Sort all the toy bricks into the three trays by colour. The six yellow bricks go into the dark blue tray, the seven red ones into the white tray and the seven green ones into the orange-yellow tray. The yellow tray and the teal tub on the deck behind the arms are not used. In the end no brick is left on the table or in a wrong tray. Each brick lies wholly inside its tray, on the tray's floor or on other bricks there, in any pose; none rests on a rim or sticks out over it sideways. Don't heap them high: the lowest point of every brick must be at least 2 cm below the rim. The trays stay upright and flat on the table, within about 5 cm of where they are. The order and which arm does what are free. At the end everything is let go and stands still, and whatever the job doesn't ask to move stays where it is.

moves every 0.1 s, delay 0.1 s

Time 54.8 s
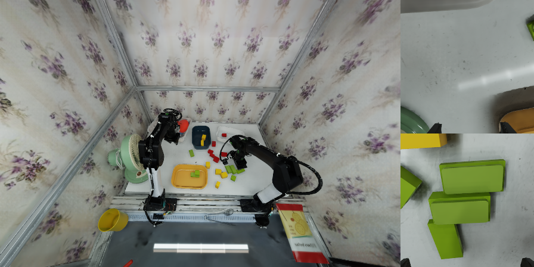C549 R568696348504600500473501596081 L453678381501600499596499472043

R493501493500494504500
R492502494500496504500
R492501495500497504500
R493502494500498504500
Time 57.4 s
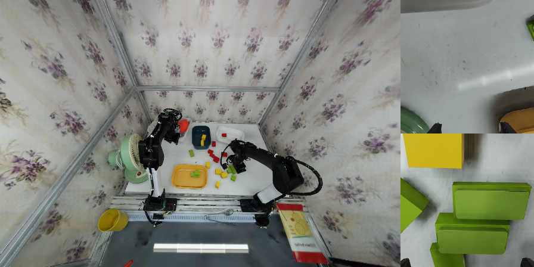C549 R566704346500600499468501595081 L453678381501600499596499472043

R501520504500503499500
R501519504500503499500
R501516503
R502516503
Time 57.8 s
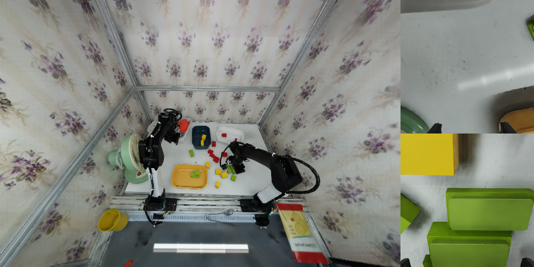C549 R566707346500600500468500595081 L453678381501600499596499472043

R502516502
R502515502
R502513501
R502510501
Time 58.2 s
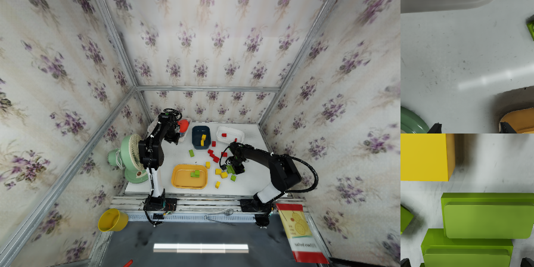C549 R565709347500600501468499595081 L453678381501600499596499472043

R502510500
R502510500
R503509500
R502508500
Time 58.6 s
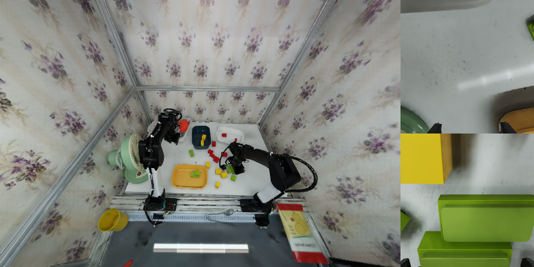C549 R565710346500600500469500595081 L453678381501600499596499472043

R502504501
R502502501
hold
hold
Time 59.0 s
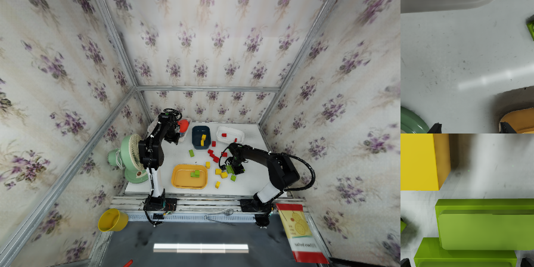C549 R566711346500600500470501595081 L453678381501600499596499472043

hold
hold
hold
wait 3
R499498500501500500460
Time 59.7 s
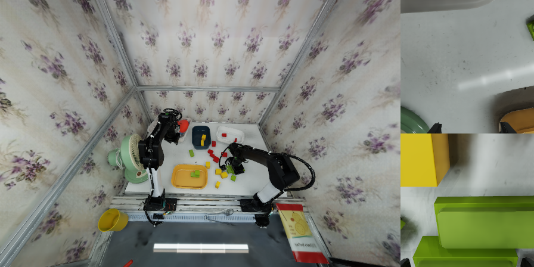C549 R566711347501600500470500595081 L453678381501600499596499472043

R499497501501500500460
R498476501502498501460
R497454501504496502460
R489437499504490503460
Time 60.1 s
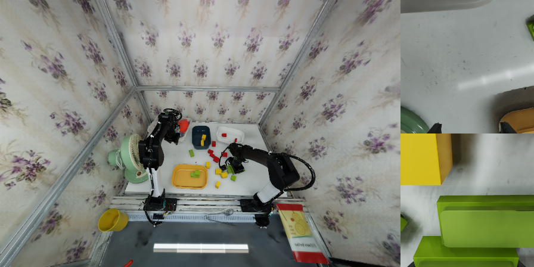C549 R566706347501600500470500595063 L453678381501600499596499472043

R481427496505484504490
R474443487502481503490
R470462478499480501490
R466479475497481501490
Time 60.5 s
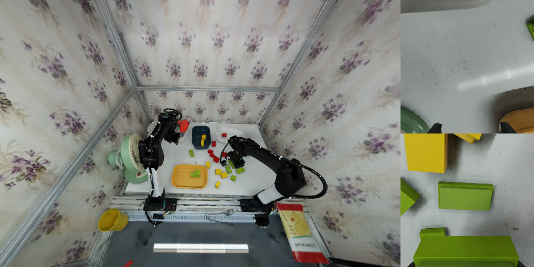C549 R558691346498600505455495589063 L453678381501600499596499472043

R462485478498481502490
R458489482500482503490
R456492484500482504490
R455494485500482504490
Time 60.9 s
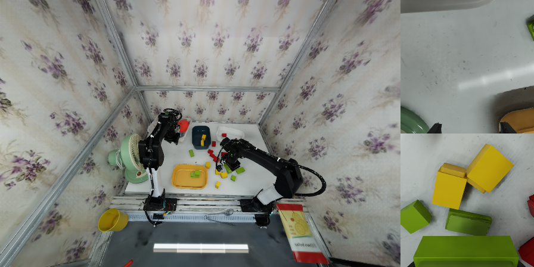C549 R548689341498600504441495580063 L453678381501600499596499472043

R454493486501481505490
R453492486501481505490
R452492487502480506490
R451491487502480506490
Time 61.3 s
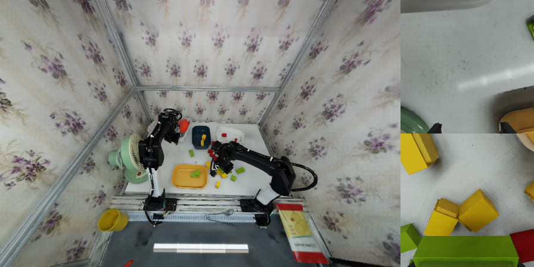C549 R535689336496600504427495568063 L453678381501600499596499472043

R451492487502480506490
R450492486502480506490
R450492486502480506490
R451492485502480505490
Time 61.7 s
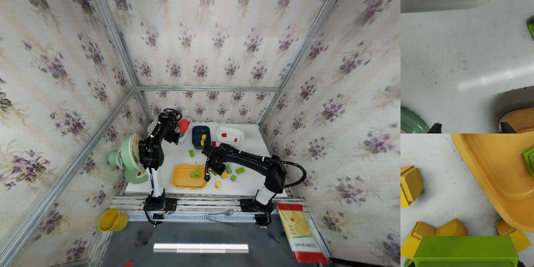C549 R522689333494600505416492553063 L453678381501600499596499472043

R451492485502480505490
R452493484502480505490
R453495484502480505490
R454498483502481504490
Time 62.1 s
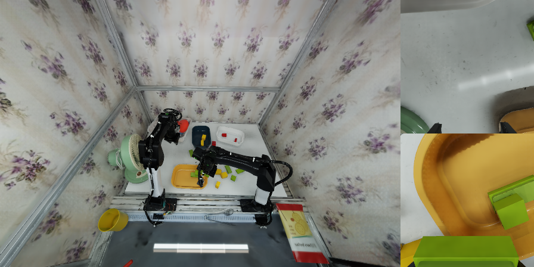C549 R508689329490599506408489537063 L453678381501600499596499472043

R454500483502481504490
R456507484502482503490
R458513485502482503490
R462521488502484502490
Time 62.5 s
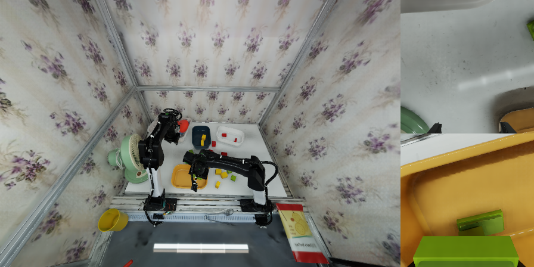C549 R494694324489599505403489520063 L453678381501600499596499472043

R465527490502484502490
R472530493501487503490
R478531495502489503490
R484525496501492504490
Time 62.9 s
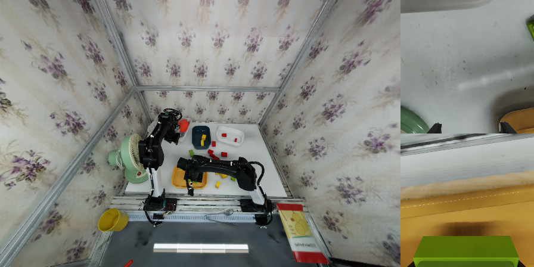C549 R489703323490599505401490511063 L453678381501600499596499472043

R489522495501493503490
R491515495500495502514
R491510495500495502513
R492482495501497504512
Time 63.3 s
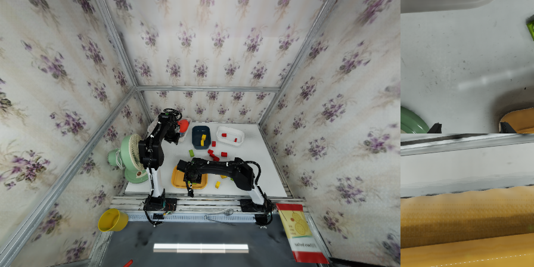C549 R488709323489599505401489508074 L453678381501600499596499472043

R494456495501498506500
R500443495500506505500
R503433496499514506500
R514437497497521505495
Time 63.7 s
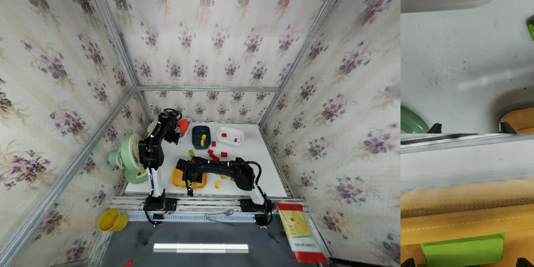C549 R488701323488599505402487512074 L453678381501600499596499472043

R524447498496524503495
R533465498495526501492
R536477501495527501495
R539488501495528500492
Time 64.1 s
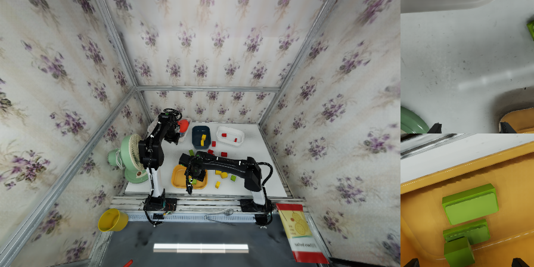C549 R496690324488599506408487536065 L453678381501600499596499472043

R536491500495528501494
R532491501496528503490
R529490501497528504493
R526489503498528505490
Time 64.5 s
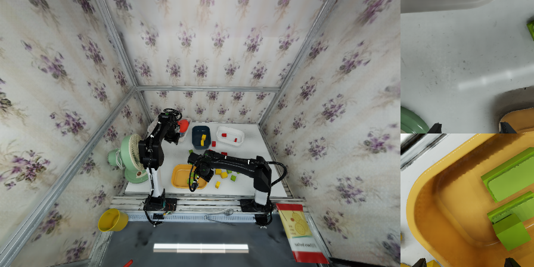C549 R511691324494600504423493563052 L453678381501600499596499472043

R524489503498528505493
R524491503498528505500
R524492503498527505500
R524492503498527505500
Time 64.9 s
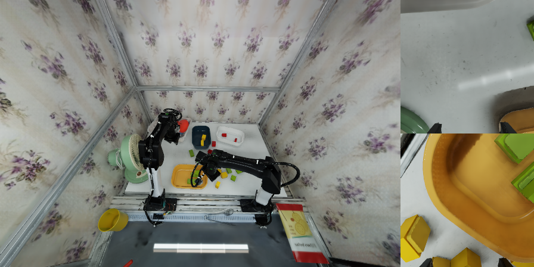C549 R520691325496600503440495580047 L453678381501600499596499472043

R524492503499527505500
R524492503499528504500
R524493503499527504500
R525494504499527504500
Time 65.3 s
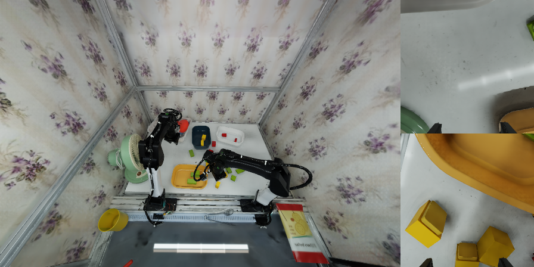C549 R531692326497600503468496595047 L453678381501600499596499472043

R527495503499527503500
R527494503499527503500
R527494503500527503500
R529496503500527503500
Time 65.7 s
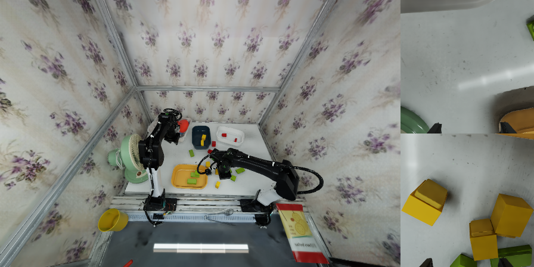C549 R540692328498600503492497600047 L453678381501600499596499472043

R531497502499527502500
R532499503499527501500
R532500503499526500500
R522499501500518500500
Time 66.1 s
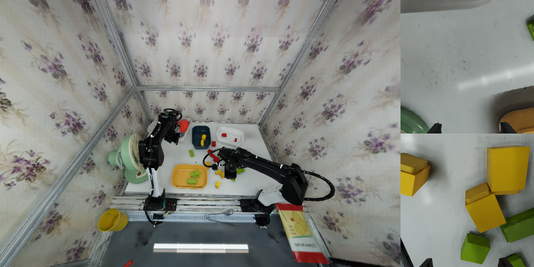C549 R552694329500600501521499598047 L453678381501600499596499472043

R520498501500515500500
R518498501501513501500
R519499502501513501500
R516500501501511500500
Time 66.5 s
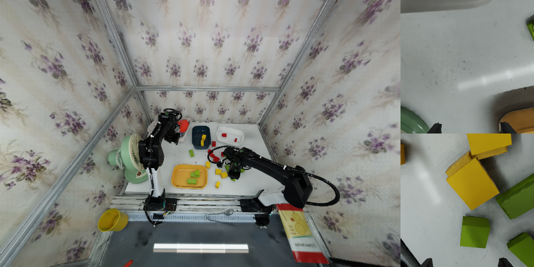C549 R559695329501600499536500593047 L453678381501600499596499472043

R512500501501509500500
R509500501501507500500
R505501501502505501500
R501502502502503502500
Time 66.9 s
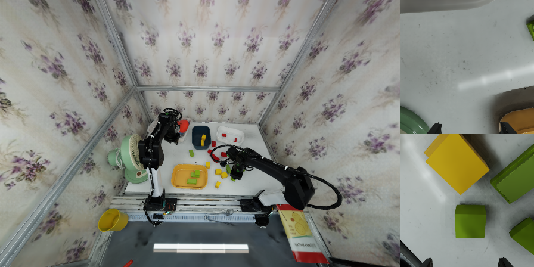C549 R563697328503600497544501590047 L453678381501600499596499472043

R499503502503502502500
R498503504503502502500
R497503504503501502500
R497501505503501502500
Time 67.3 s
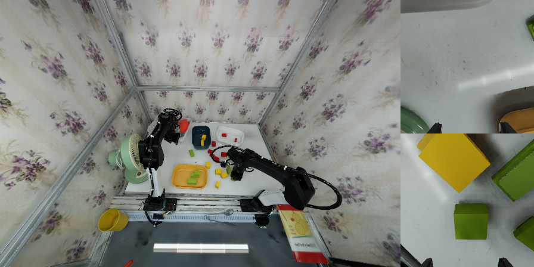C549 R563699328503600497545501589047 L453678381501600499596499472043

R497500504503500502500
R497499504503500502500
R497498503503500502500
R497497503
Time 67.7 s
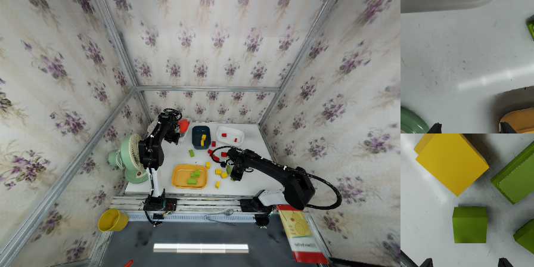C549 R563700328503600498545501589047 L453678381501600499596499472043

R497497503
R498497503
R498497502
R499498501
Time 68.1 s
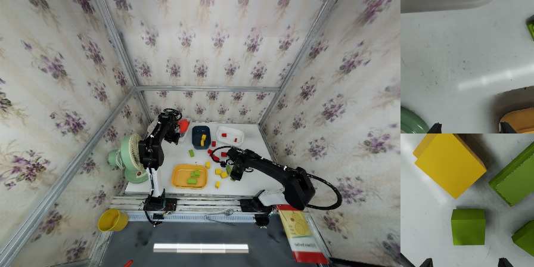C549 R562699329502600499545500589047 L453678381501600499596499472043

hold
hold
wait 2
R500510500
R501518500
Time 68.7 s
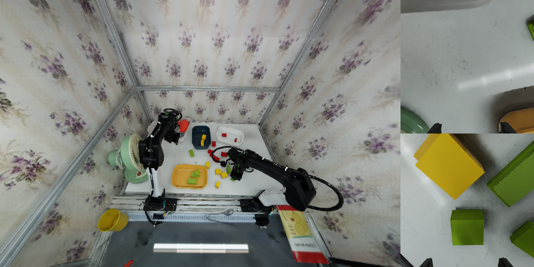C549 R562699329501600500545499589047 L453678381501600499596499472043

R501522500
R499520502
R497517505500500500500
R498515505
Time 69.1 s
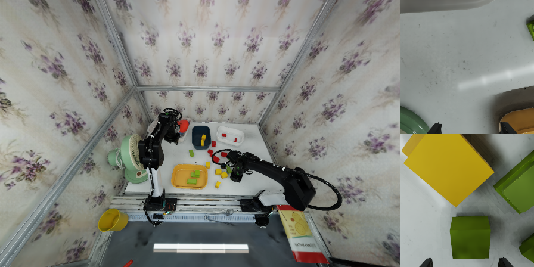C549 R563705328501600500545500589047 L453678381501600499596499472043

R498514504
R499513502
R500511502
R500510501
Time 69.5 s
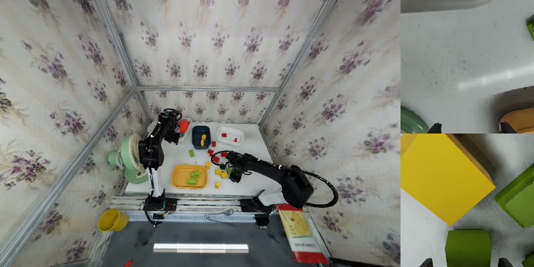C549 R562709329501600500545499589047 L453678381501600499596499472043

R500511501
R501510501
R501508501
R500505501
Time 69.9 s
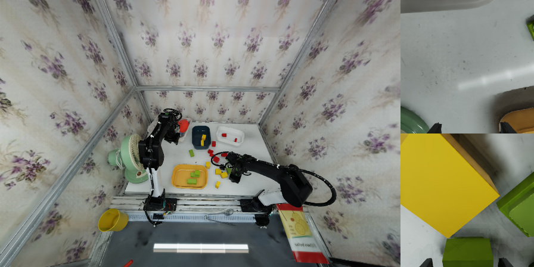C549 R562710329501600501545499589047 L453678381501600499596499472043

R501504500
R501504500
R502504499
R502503499
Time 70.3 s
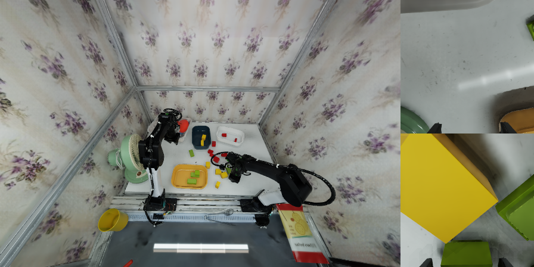C549 R562711329501600500545499589047 L453678381501600499596499472043

hold
hold
hold
hold
R500499501500499500460
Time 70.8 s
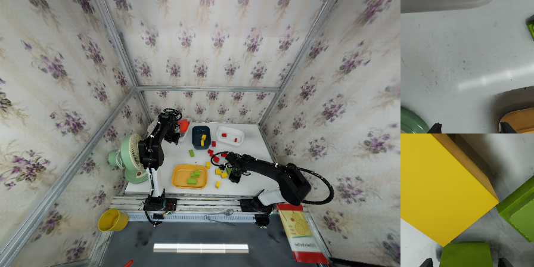C549 R563711329501600500546500589047 L453678381501600499596499472043

R499497501501499500460
R497477501502501501470
R496457501503503502470
R486443500503509503470
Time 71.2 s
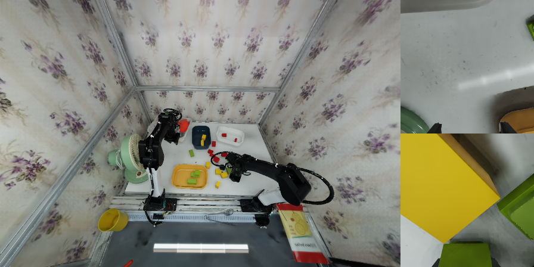C549 R563708329502600499546500589031 L453678381501600499596499472043

R478438498503515503490
R472453491500518501490
R471467486497521499490
R469481486496522499490
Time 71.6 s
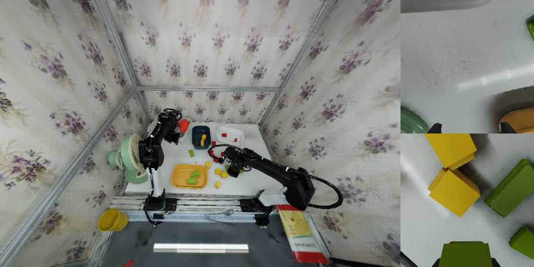C549 R553692330498600505557497582031 L453678381501600499596499472043

R465487488497524499490
R462490490498524500490
R459490492499525501490
R458492493500525502490
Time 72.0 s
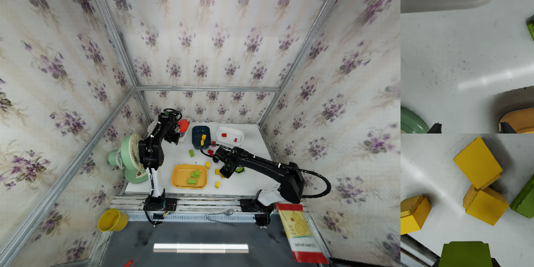C549 R540691327501600502573498568031 L453678381501600499596499472043

R457492493500526502490
R457492492500525503490
R456492493500525503490
R457492492499525503490
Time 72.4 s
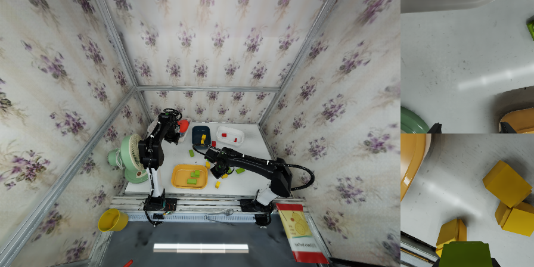C549 R529690326500600502585498553031 L453678381501600499596499472043

R456492492499525502490
R457493491499525502490
R457493490499524502490
R459494489498523501490
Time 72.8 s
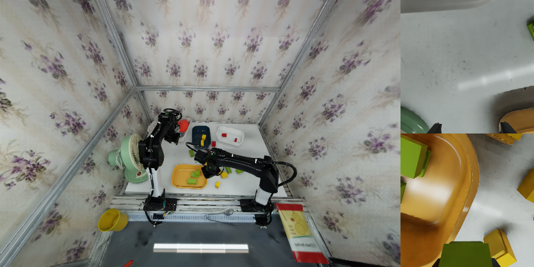C549 R515690324499600502594500534031 L453678381501600499596499472043

R459494490498523501490
R459499489498522500490
R460504489498521499490
R463512488498519498490
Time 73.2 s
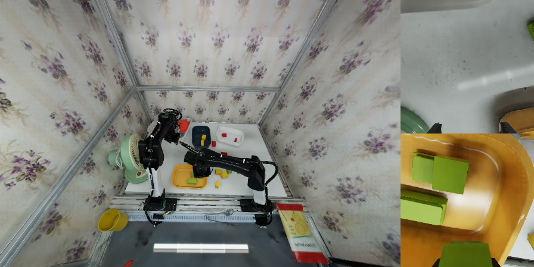C549 R499691323499600501599501512031 L453678381501600499596499472043

R466518489498518498490
R477525491498515498490
R484529492499512498490
R490524494499508499490
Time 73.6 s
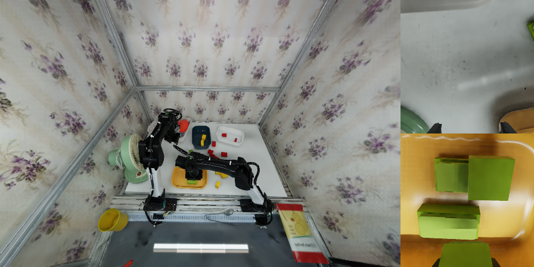C549 R492700322502600500600498499031 L453678381501600499596499472043

R492521495500505500490
R495516495500503500514
R496512495500501501513
R497483496501500503512
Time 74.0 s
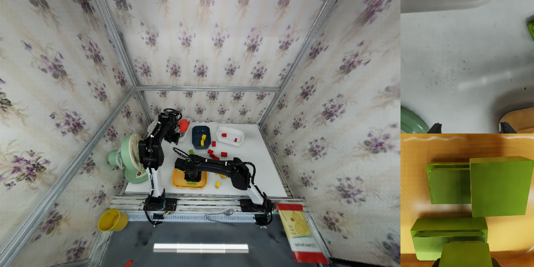C549 R492704322502600500600498496042 L453678381501600499596499472043

R499456496501500504500
R511446501501498504500
R522442506501496505500
R536456508501494503500
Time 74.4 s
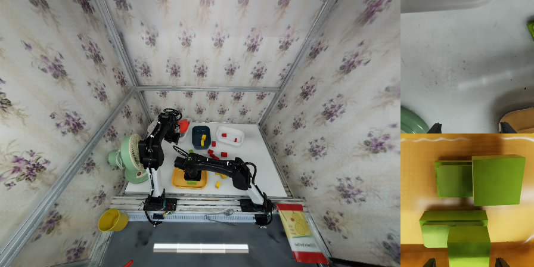C549 R493695322500600500600500497043 L453678381501600499596499472043

R544471513501493501500
R545486515501492500500
R541494515501491500500
R535495516502490502505
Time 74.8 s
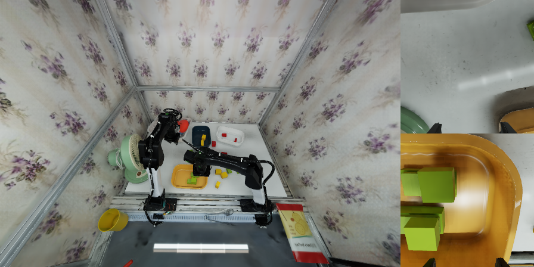C549 R508691326503600499600497501043 L453678381501600499596499472043

R532493518503490504505
R531491519503489505500
R532491519504489505500
R532492519504489505500
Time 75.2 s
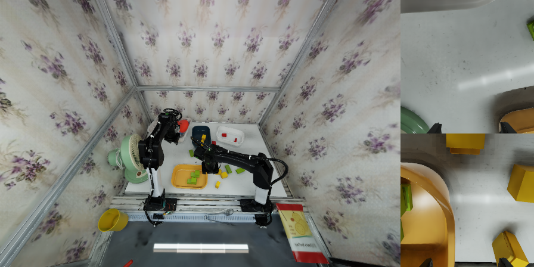C549 R521692331503600498600497507047 L453678381501600499596499472043

R532494519504489504500
R532494520504488503500
R532494520504488503500
R534495520504488503500
